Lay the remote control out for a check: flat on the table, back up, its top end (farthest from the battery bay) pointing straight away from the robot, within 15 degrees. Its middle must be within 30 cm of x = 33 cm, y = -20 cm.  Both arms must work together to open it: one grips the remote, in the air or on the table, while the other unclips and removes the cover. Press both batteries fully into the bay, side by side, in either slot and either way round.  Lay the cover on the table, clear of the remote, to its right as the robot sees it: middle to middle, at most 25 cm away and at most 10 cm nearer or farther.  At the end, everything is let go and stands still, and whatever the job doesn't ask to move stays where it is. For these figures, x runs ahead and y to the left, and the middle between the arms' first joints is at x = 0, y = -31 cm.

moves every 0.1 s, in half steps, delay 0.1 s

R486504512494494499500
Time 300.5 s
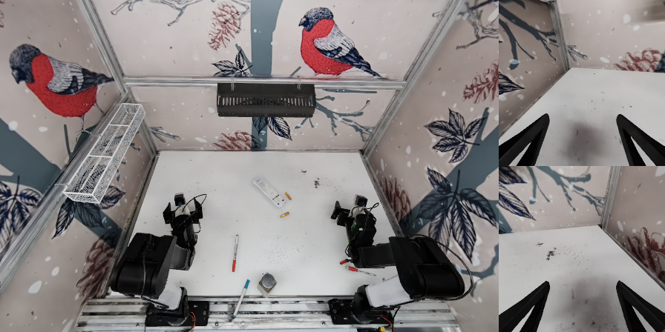C549 R606703371523527593597498476091 L433697369469516594595508530091

R472510526489488498500
R437516550479474498494
R409518572471462496494
R380526573459452494491
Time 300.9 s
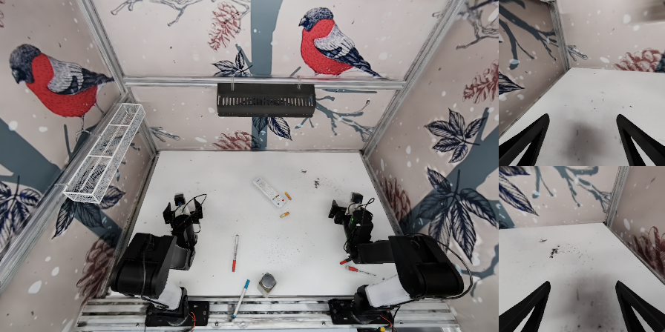C549 R602704375518532593598497482087 L433697369469516594595508530091

R366540563451446492494
R355546539443442491491
R349548521439440489494
R347538493437438490492
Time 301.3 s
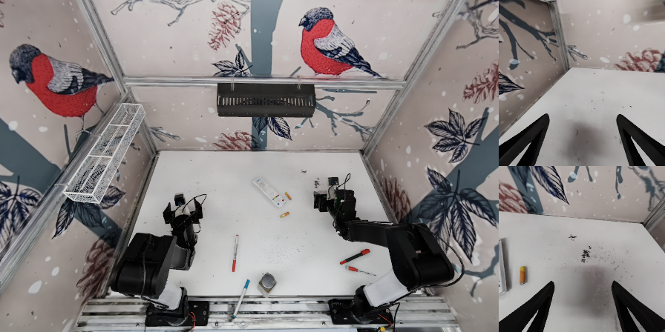C549 R581704387495549587599493510076 L433697369469516594595508530091

R348532476436438488494
R369542464442446489493
R389556462447454490500
R432572469460470491500
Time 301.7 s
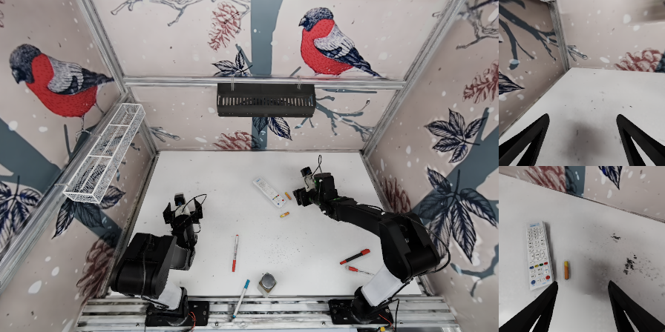C549 R557705389475568569592494539067 L433697369469516594595508530091

R463574484472482495500
R483548492486490497500
R488518501496494501500
R489494505
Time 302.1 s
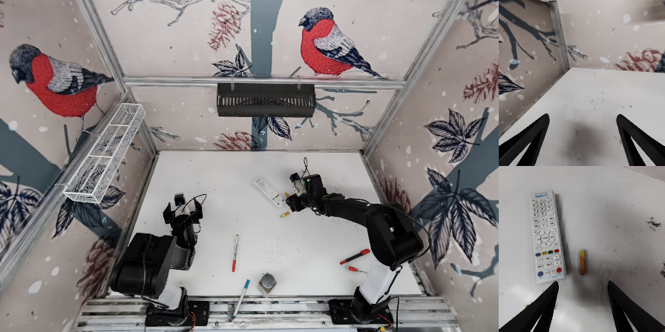C549 R552716385472578556588497548066 L433697369469516594595508530091

R487490506
R487490506
R487490506
R489490505
R492492506
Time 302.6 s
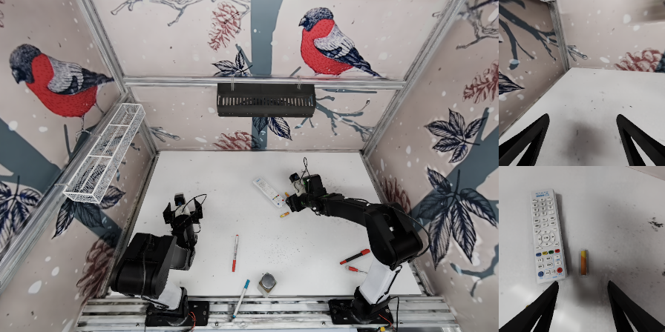C549 R551716386471578556587498548066 L433697369469516594595508530091

R494496502
hold
hold
hold
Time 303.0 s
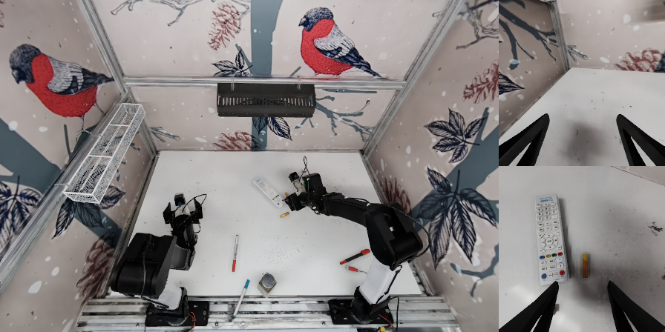C549 R550715386470577556587498549066 L433697369469516594595508530091

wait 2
R498504508499500498491
R496508515499502498491
R492514527497502499479
R490520528497502499484
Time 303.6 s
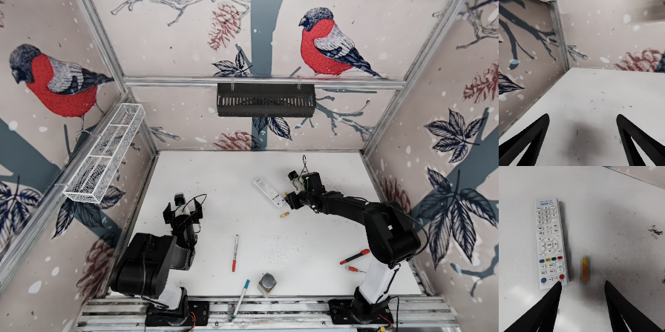C549 R549715388470577556587498550054 L433697369469516594595508530091

R493520522497502499492
R496520515497502499490
R496518512499502498490
R496516515500504500494
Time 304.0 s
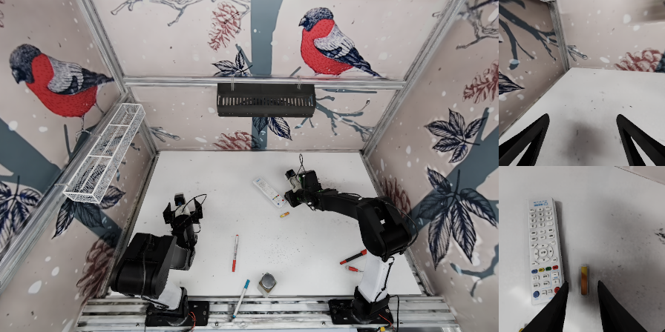C549 R548718392470578555587498550035 L433697369469516594595508530091

R497516514
R499510513
R501508512
R501508509
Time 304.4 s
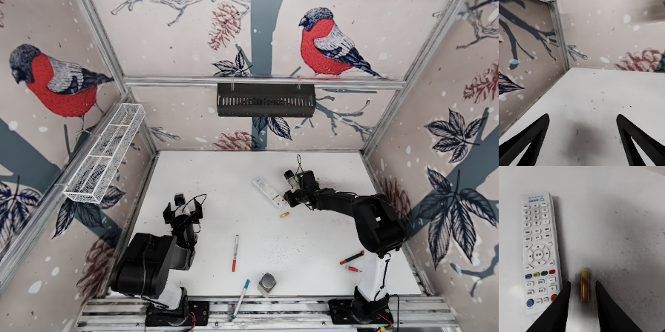C549 R547721393470579554587498550032 L433697369469516594595508530091

R503512508
R503510505
R504510502
R504508502
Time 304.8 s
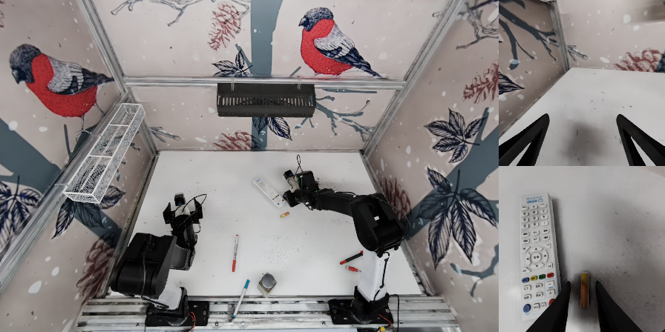C549 R547722394470578555587498550032 L433697369469516594595508530091

R506508501
R504508499
R504508499
R506508498
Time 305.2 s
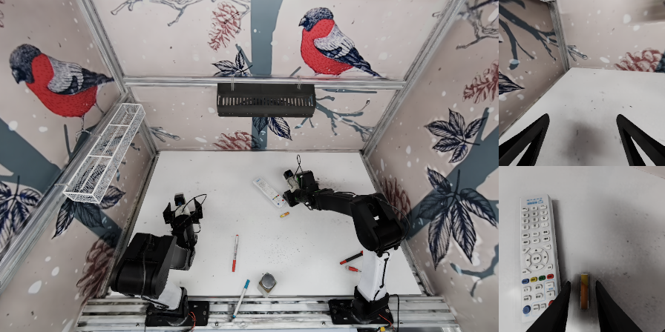C549 R547721394470577556587498550032 L433697369469516594595508530091

R506508498
R505508497
R505508494
R504508495
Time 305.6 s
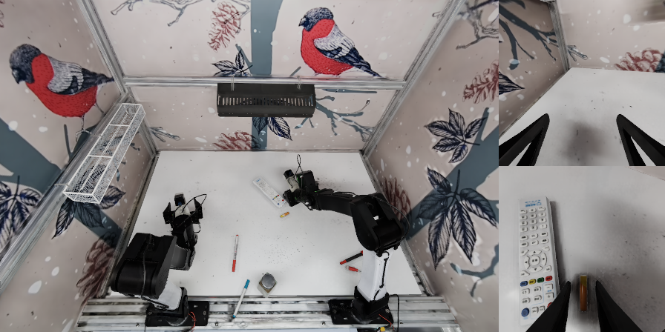C549 R547722395470577556587498548032 L433697369469516594595508530091

R504506495
hold
hold
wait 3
R500500500500498500474
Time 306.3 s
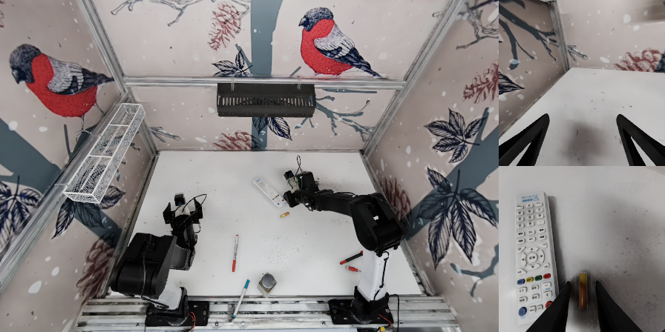C549 R547723394471578556588498548032 L433697369469516594595508530091

R500498500500498500474
R500498500500498500489
hold
hold
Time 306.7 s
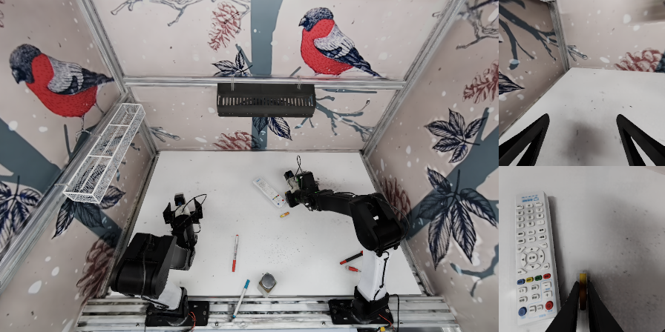C549 R547723394471578556588498548010 L433697369469516594595508530091

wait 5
R497480499
R498462501
R498432501
R499402503
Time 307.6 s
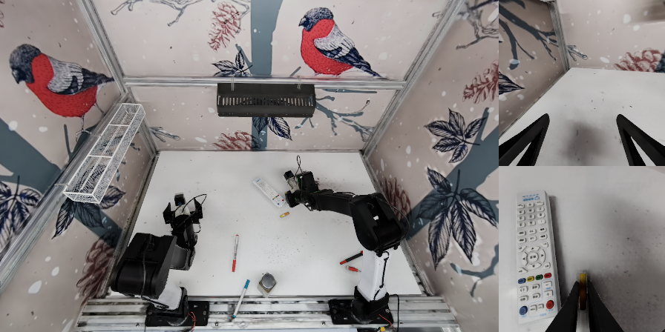C549 R547723393471579555587498549010 L433697369469516594595508530091

R496368501503502501500
R491344501507504503500
R478368461501514502500
R467406421492522498500
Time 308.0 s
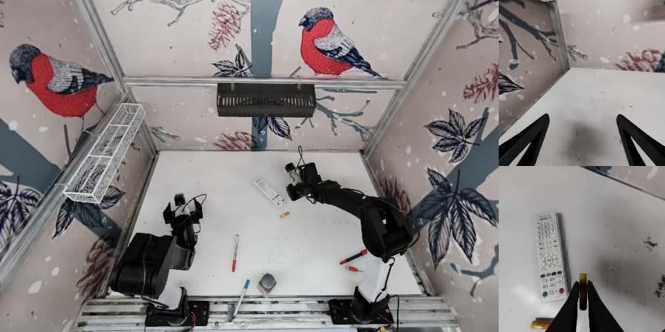C549 R547708394471579555587498548010 L433697369469516594595508530091

R463454375485534496500
R469486356484546494500
R496502345488556493500
R515500352497562492500
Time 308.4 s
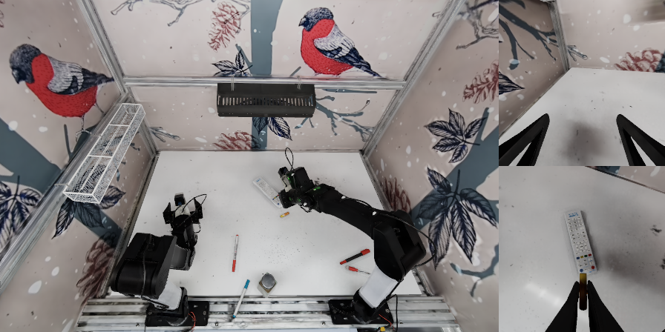C549 R536701375476582552591500542010 L433697369469516594595508530091

R536492361509566496500
R547484371521568498500
R550514407523560501500
R548546446524552503500
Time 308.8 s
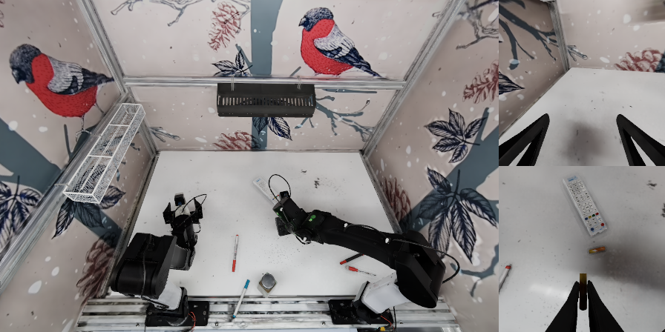C549 R536703349490583555597497522010 L433697369469516594595508530091

R543570485520540501500
R530572508519530504500
R509552520518520505500
R499536520516512506500
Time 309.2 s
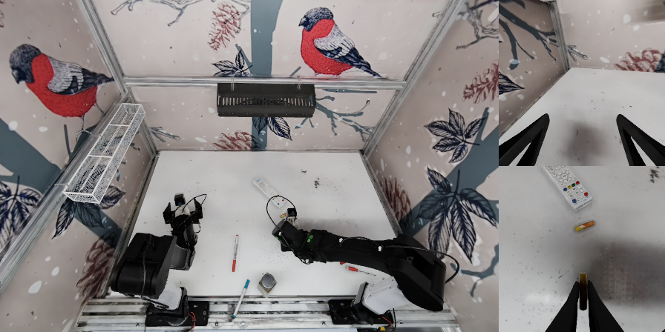C549 R543716342501581558600494507010 L433697369469516594595508530091

R496518519516510506500
R500514517515508504500
R503506515513508501500
R506502513512508499500
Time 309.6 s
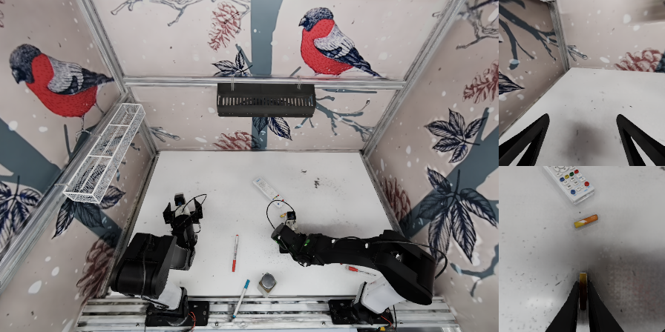C549 R542722343499580560600496506010 L433697369469516594595508530091

R508494512512508499522
R510494510511508498522
R513496508508508497514
R512496507508508497500
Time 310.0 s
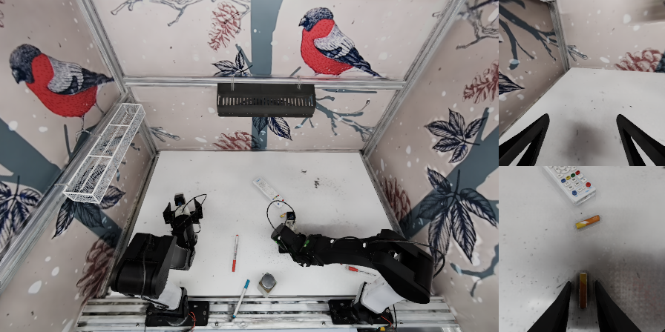C549 R541722343498579561600498505030 L433697369469516594595508530091

R511496505507506495500
R508498504505504497500
R504500502
hold
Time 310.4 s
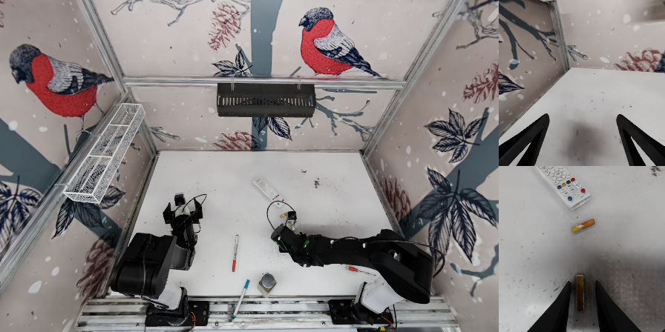C549 R542721344501577564600497503030 L433697369469516594595508530091

hold
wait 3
R497482499
R498466501
R491430508497496499500
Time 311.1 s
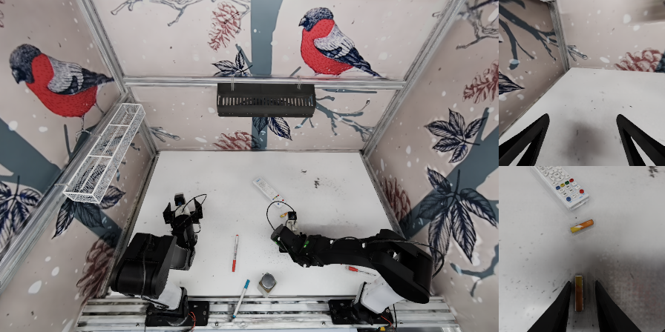C549 R543721344502577564600495502030 L433697369469516594595508530091

R480392521496492501500
R460392554488478501516
R452418574481462496516
R456462595472448490523
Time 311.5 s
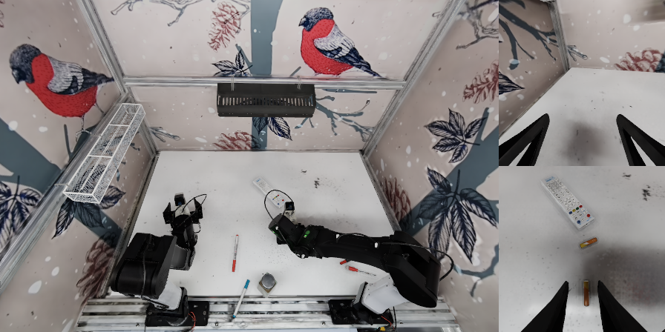C549 R538708350499577564600497505042 L433697369469516594595508530091

R454494602469434487515
R454502609474424491522
R454494614482418498514
R462484614492420506519
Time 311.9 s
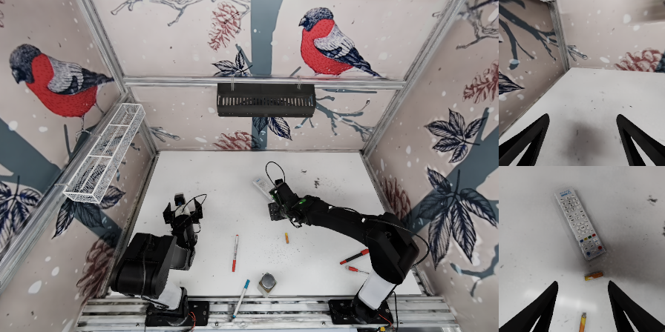C549 R534706370491584553596493527070 L433697369469516594595508530091

R468478612497420509512
R476478585501432512512
R479478561502442511506
R478480525501456509500
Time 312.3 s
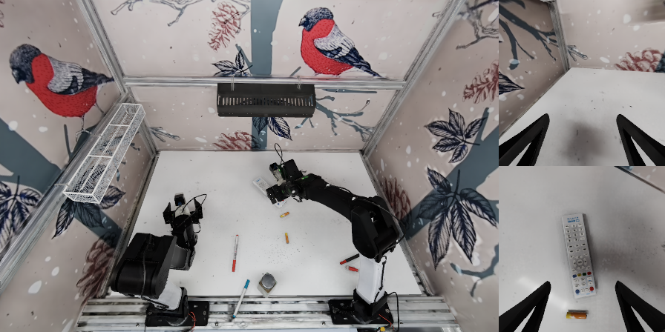C549 R533706390476585547585495553089 L433697369469516594595508530091

R475480505501468509500
R476480497500478510500
R482480498500484510500
R484480499498488508500
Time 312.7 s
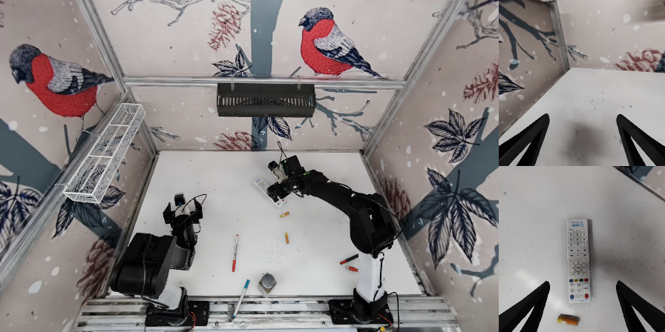C549 R532706392470585544578495562090 L433697369469516594595508530091

R486480500500490507500
R486482500500492507500
R491488501499496506500
R496494501
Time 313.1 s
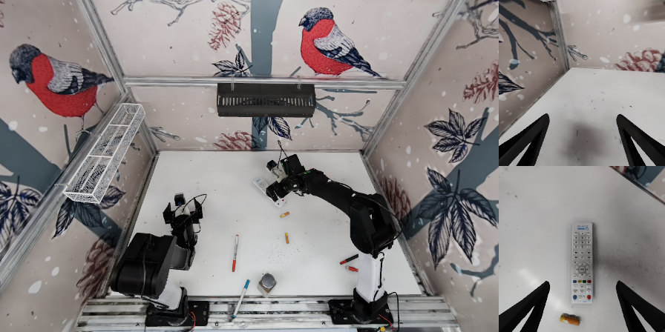C549 R530705391466584542576497565090 L433697369469516594595508530091

hold
hold
R503504501
R503502501
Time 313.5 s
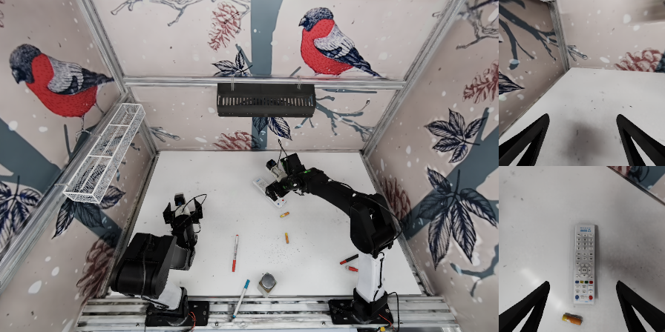C549 R529704391465584541575499566090 L433697369469516594595508530091

R503502501
R503502501
R503502501
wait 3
R497516509
R492530517
R485550527502502499491
R478550535506504501491
R476540536507504503494
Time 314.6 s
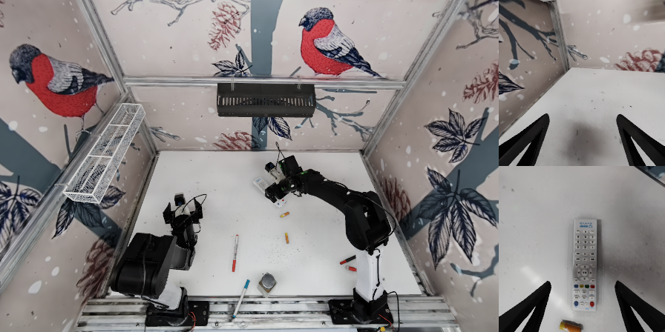C549 R529711392466586539575500566085 L433697369469516594595508530091

R476524536511504505500
R478512535511502505500
R482506530511502505500
R482504527509502503500
